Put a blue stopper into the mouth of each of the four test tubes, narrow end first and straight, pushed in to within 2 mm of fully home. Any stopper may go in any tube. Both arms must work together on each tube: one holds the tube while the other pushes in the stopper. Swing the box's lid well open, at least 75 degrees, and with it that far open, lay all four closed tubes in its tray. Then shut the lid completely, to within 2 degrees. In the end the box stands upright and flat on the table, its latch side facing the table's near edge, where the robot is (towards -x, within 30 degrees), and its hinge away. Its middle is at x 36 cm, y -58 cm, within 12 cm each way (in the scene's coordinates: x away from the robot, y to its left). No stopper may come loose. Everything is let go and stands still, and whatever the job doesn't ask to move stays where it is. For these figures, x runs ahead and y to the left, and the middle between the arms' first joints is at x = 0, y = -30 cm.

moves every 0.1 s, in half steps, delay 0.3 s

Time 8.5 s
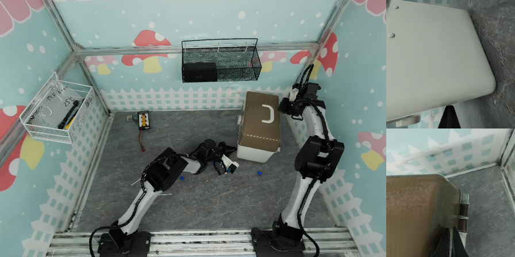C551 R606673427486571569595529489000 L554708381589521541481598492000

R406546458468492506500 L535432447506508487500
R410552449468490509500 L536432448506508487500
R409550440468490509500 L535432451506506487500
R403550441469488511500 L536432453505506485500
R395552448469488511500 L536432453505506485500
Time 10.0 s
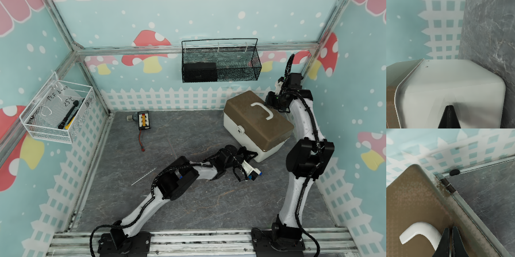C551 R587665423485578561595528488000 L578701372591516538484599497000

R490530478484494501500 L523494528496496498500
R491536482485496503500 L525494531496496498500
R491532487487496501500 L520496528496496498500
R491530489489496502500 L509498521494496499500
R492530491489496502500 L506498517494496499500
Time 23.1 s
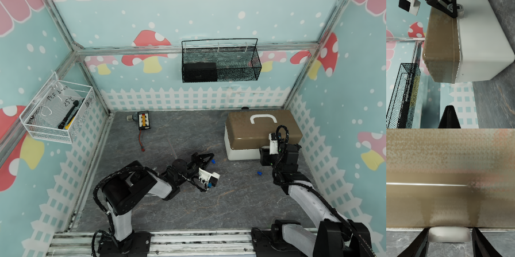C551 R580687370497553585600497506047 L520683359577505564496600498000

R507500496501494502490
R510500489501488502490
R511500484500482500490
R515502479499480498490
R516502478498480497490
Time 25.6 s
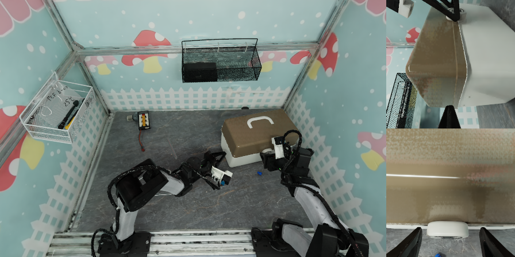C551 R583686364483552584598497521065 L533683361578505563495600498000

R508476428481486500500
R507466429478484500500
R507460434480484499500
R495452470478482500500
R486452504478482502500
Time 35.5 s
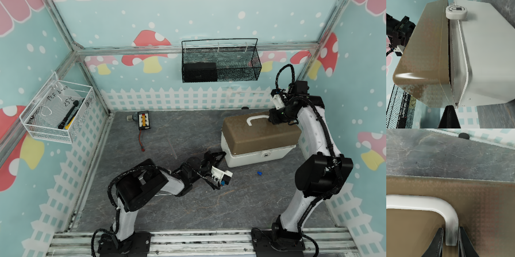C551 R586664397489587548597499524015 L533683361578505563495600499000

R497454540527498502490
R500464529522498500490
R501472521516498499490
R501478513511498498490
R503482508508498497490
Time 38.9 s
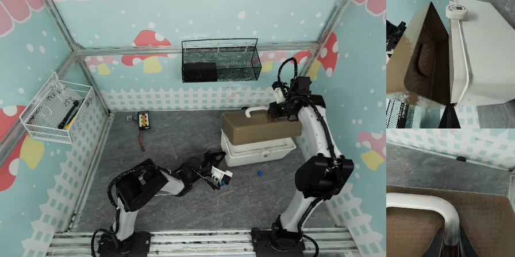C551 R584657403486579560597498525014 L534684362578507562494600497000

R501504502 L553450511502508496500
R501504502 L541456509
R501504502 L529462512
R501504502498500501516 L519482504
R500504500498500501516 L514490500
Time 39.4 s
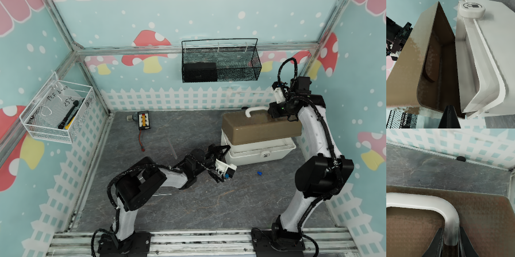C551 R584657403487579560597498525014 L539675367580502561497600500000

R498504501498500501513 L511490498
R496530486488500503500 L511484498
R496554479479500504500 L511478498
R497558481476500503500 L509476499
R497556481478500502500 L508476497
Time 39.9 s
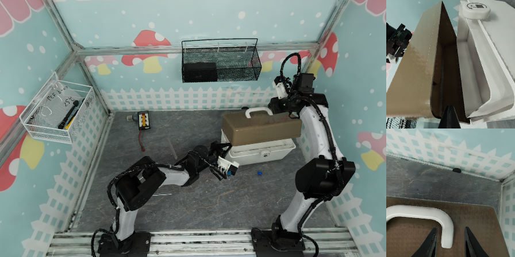C551 R585650405488573567597494525028 L540676367580506560494600497000

R497548485481500503500 L508476497
R502518477487500501500 L505474497504502495500
R507484470492500503500 L503476498504502495500
R510462449502502503500 L502474499504500495500
R515444431514506503500 L501470502504500495500
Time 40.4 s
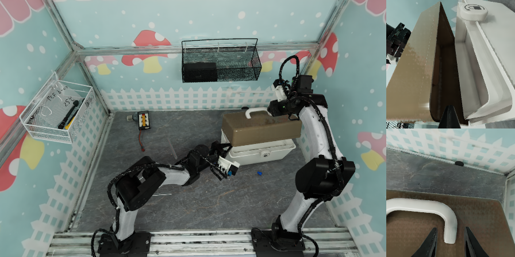C551 R584655402487578561597497525028 L541676367580508560493600496000

R517434420520506501500 L499470503504500495500
R518426417527508502500 L499464506505500497500
R519432426531508504500 L495460508505500497500
R521448425531508504500 L495456510505500497500
R514458455525506503500 L493458507505498497500
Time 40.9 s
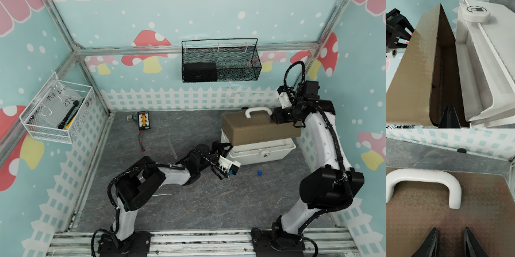C551 R587651387487578562598499522028 L542675368580508559493600496000

R506464484520504501500 L491442513506500494500
R501470509514502500500 L490432521506498494500
R503480512510502501500 L486416537506498494500
R502482511510502501500 L482408550507498496500
R501484509510502501500 L479412556
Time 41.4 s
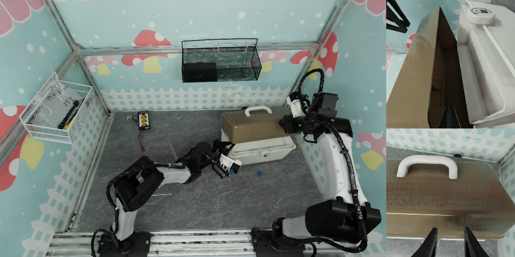C551 R589647378488572568598499519028 L543671368581508558493600496000

R503484508507502500500 L477424560
R502488503 L476444563
R500488500 L475462568496498505500
R500490500 L480492551494498509500
R502490499 L485518550490498511500
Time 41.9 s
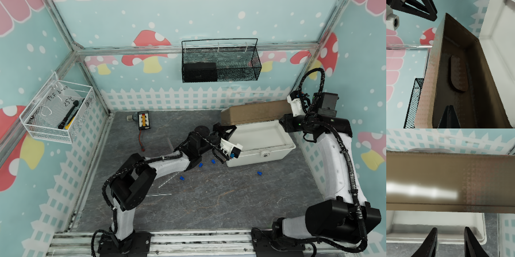C551 R589647379488570570598499518028 L542650380581499558500600502000

R501490497 L491548549485500514500
R501492497 L492554555484500515500
R501492497 L493562548484498515500
R502492499 L492566543484498515500
R500496500 L496566538485500514500
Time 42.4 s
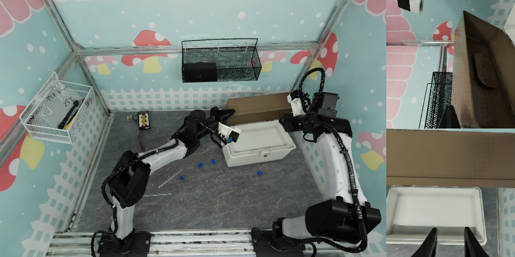C551 R589646379488570571598499518028 L539639389581495558502600505000

L496564538486500511500
L493564538486498511500
L494564535486498511500
L496562534486498511500
L496560531486498511500
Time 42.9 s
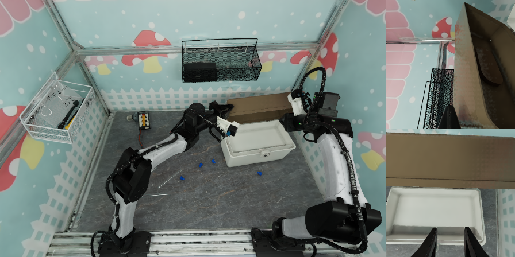C551 R589645379488569571598498518028 L538639393581497558501600504000

L493562530486496511500
L493564530486496511500
L494566528486496511500
L495566525486498511500
L495568522486498511500
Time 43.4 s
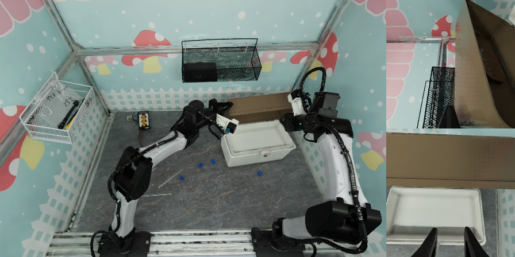C551 R589645379488569571598498518028 L538638395581497558501600504000

L497566521486498511500
L497564521488496510500
L497564521488496510500
L496558519488496510500
L495552515489496509500
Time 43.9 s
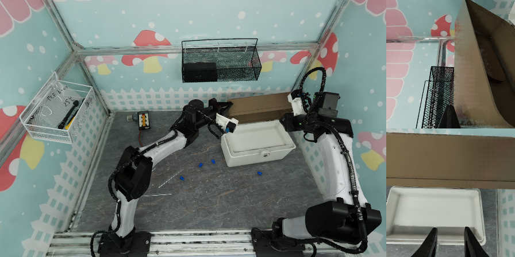C551 R589645379488569571598498518028 L538639396582498558500600503000

L499552513489498509500
L499552510489498509500
L499550510488498510500
L498550508488498510500
L499548506488498510500
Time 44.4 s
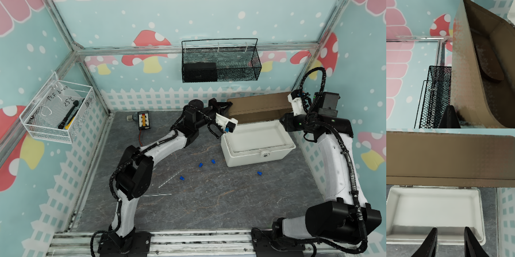C551 R589645379488569571598498518028 L538640397582497558501600504000

L499546506488498508500
L499546506488498508500
L499544506488498508500
L499544506488498508500
L499544506488498508500
L499544506488498508500
L499544506488498508500
L499544506488498508500
L499544506488498508500
L499544506488498508500
L500500500500500500500
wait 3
L503494482493500504500
L505488463488500508500
L508500435488500508500
L513508413490500506500
L512504426495500503500
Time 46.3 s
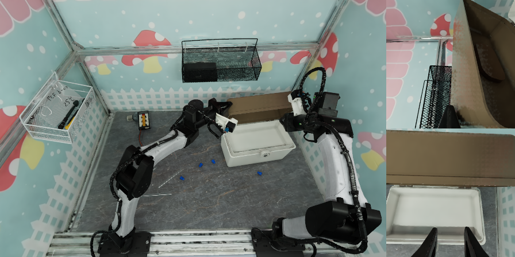C551 R589645379488569571598498518028 L538640397582498558499600503000

L518510424
L518516424
L513514432
L508528464
L501540497502496496500
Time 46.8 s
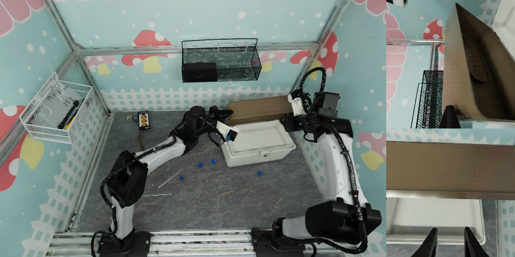C551 R589645379488569571598498518028 L539645383582505557495600498000

L489542524505494492500
L487546539505492492500
L482512550506492491500
L480458553512492485500
L487386539523496476500
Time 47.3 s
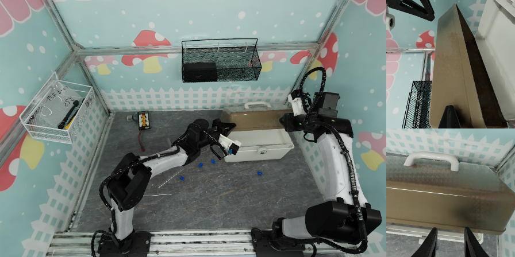C551 R589645379488569571598498518028 L541660380583512554490599494000

L501334521535500466500
L511318510540502462500
L512324504540502462500
L513326501539502465500
L513326501539502465500
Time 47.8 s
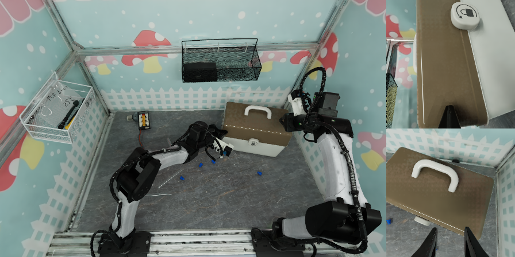C551 R589645379488569571598498518028 L537677387578527556480596481000

L513328501539502465500
L510336501539502465500
L506352498536502467500
L502372503532500472500
L500402514525500479500
L497438525515500486500
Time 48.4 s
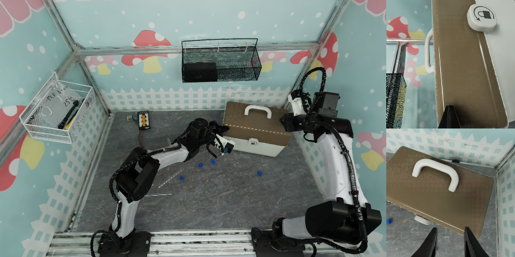C551 R589645379488569571598498518028 L538667388580519557486598487000

L496472524509502492500
L496492524505502497500
L502512522
L509520521
L509526521
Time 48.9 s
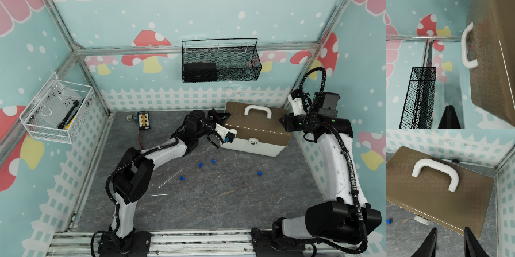C551 R589645379488569571598498518028 L537650392580505560496600498000

L509540521497506502500
L510544522497506502500
L511542517497506502500
L512540516
L511538514
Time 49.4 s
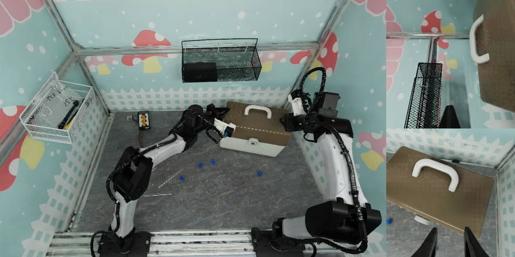C551 R589645379488569571598498518028 L536647396580503560497600499000

L512536511
L511540510
L512540507
L513540506
L513540506
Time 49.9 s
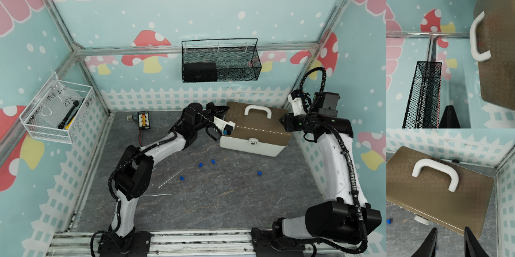C551 R589645379488569571598498518028 L535647398580503560497600498000

L512540507
L510534505
L506516501
hold
L499490498
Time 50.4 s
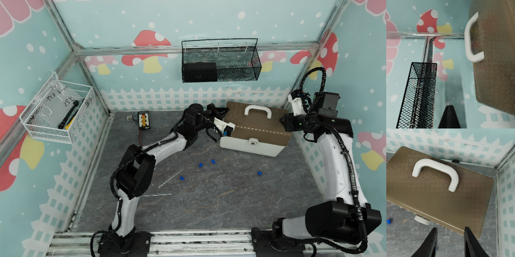C551 R589645379488569571598498518028 L537653398581507558495600496000

L499496498
hold
hold
L497504499
L497506499
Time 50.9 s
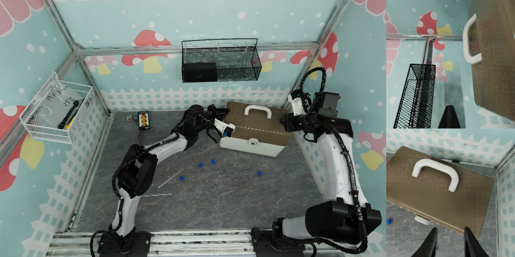C551 R589645379488569571598498518028 L537652398581504558497600498000

L499506498
L499506498
L499504498
hold
hold
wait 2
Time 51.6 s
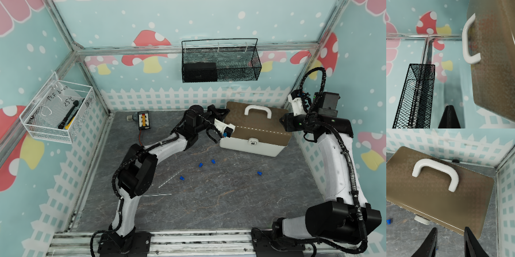C551 R589645379488569571598498518028 L537652398581504558496600498000

R490516495503506501471 L480494487
R477534491504510500471 L461488473
R466554484509516499489 L445488452
R460554485516520499500 L439470439508498495500
R472538497519522500500 L452460440512500492500
R478532502523526499500 L472480442513500491500
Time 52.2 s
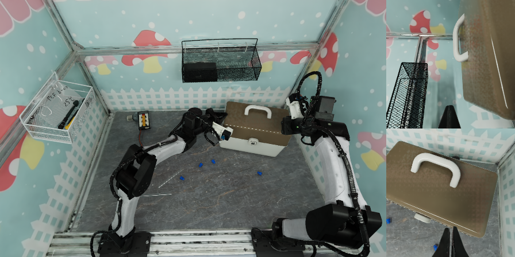C551 R586652376490571570599498516000 L532658395580511559493599492000

R478532507525528498500 L486502445512500492500
R472540501523528499500 L494524442510498494500
R471540500523530499540 L497528440510498494500
R475536502526532500540 L501518438512496492500
R478536500524534501540 L497508443515494490500
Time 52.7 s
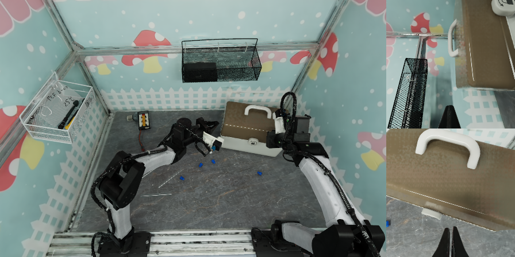C551 R575667371498567575600496506007 L524665382580511559492599492000

R480536499525534503540 L495506444515492490500
R481534500527534502540 L494506447515492490500
R483530499525532503523 L495506451515494490500
R493512504523528502506 L497488469515494490500
R503504515519524504500 L497484476515494490500
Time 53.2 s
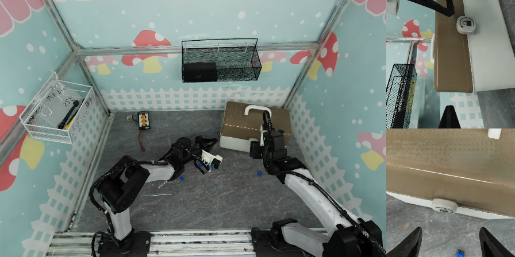C551 R568679368508562578600494495081 L523677370579512560491599491000

R509504521516520502500 L498488478513494491500
R505512518511516502500 L498498475512496492500
R503514515510512501500 L500500478510496494500
R500512512507508500500 L502500484508496495500
R502510511507508500500 L501504487507496496500
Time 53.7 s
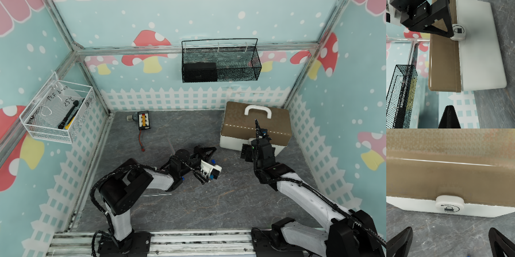C551 R566682370516555582599496484088 L522681363578509561493600494000

R501508509506506501500 L502510489505496497500
R500510507504506500500 L502514489
R500512507504506500500 L502516489
R500512504503506498500 L502512489
R502510503503506498500 L503508493
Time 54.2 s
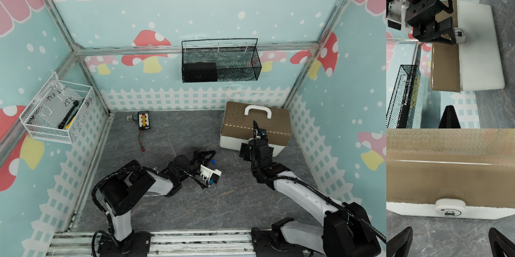C551 R566683372517554583598497482088 L522681361578505562495600497000

R503508501 L503504498
R503508501 L504502500
R503508501 L504504500
R502508499 L504506500
R502508499 L503506498
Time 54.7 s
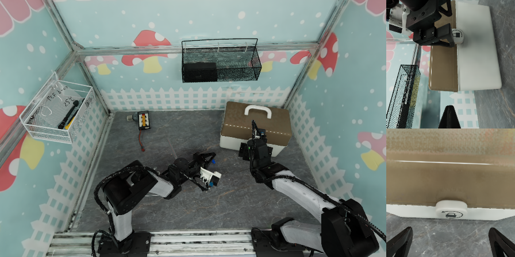C551 R565684372518553583598497481088 L521682359578504563496600498000

hold
hold
hold
hold
hold
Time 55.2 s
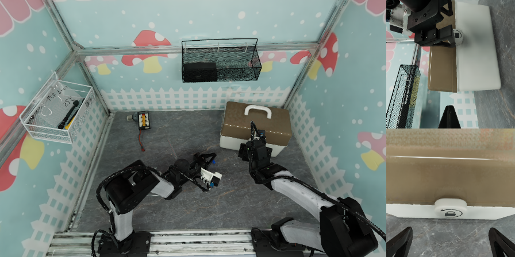C551 R566685372520552583598496479088 L522683359577504563497600498000

hold
R504504517
R509510532498498501500
R511510543
R508500550
R501484549507494503500
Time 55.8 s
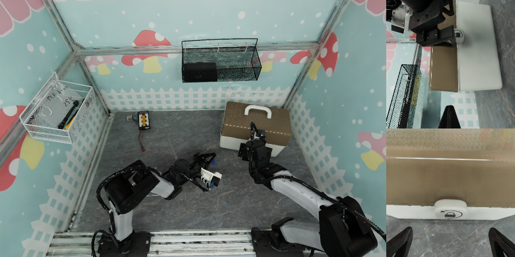C551 R566687373520553582598496479088 L522683359577504563496600499000

R498478549508492505500
R497476535508494505460
R496476527507494503460
R493476519507494503460
R496476517506496501460
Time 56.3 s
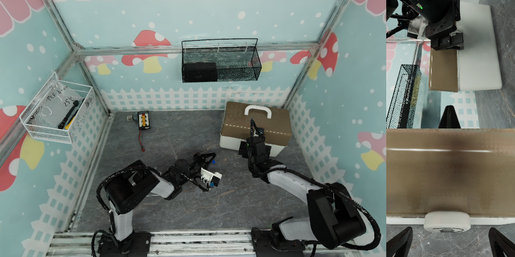C551 R568691379521555581597496478069 L522683359577504563496600499000

R499476517506496501460
R499476517506496501460
R498476516506496501460
R497478514506498501490
R496478512507498500490
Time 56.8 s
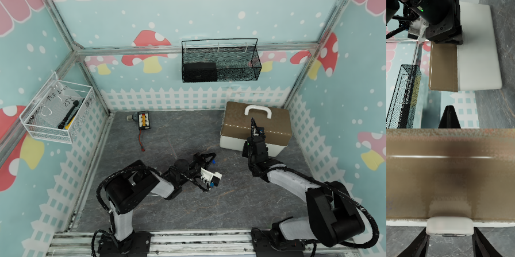C551 R568690379519555581598496479047 L522683359577504563496600499000

R495480510507498500490
R495480510508498502490
R495480510508500502490
R495482510508500502490
R502482499507492503490
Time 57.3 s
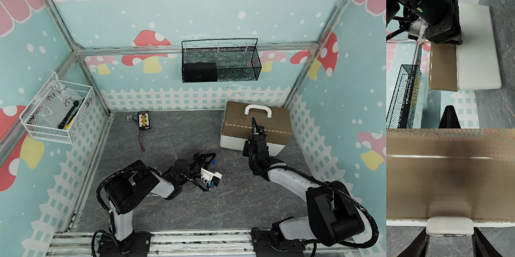C551 R568690380519555581598495480047 L522683359577504563496600499000

R513482487507484503490
R522482474507476503490
R525484458508468502490
R526486455508466502490
R524486456508464502490
R522486460509464503490
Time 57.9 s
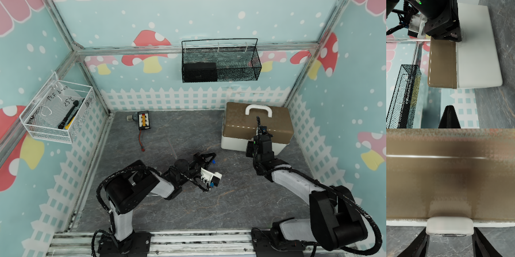C551 R573690377510556582600496491047 L522683359577504563496600499000

R519486459509462503490
R512486464509462503490
R507486467508464502490
R500486471509466503490
R494486473509468503490
